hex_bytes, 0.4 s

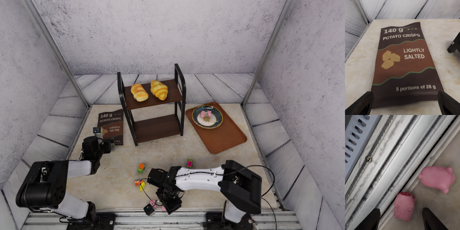R -34 843 191, -17 96 -22, -56 9 82, 57. L -396 800 515, -12 48 87, 99 4 11, 87. Camera 886, -1 75 66, 100 1 0

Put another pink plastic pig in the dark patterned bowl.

7FD7FD81B800800800563800800800800800800000
